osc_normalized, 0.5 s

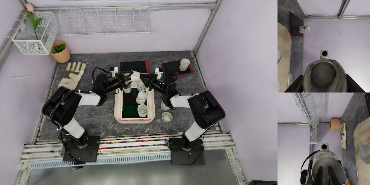R 348 -29 210, 56 83 -2, -2 0 -100, 12. L 345 32 209, 55 -84 -3, 3 -1 100, 61. Camera -171 -7 916, 50 -1 -87, 2 -100 2

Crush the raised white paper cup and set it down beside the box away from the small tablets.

[0.002, 0.001, 0.002, 0.002, 0.001, -0.005, 0.75, 0.005, -0.001, 0.000, 0.000, 0.001, -0.004, -0.26]
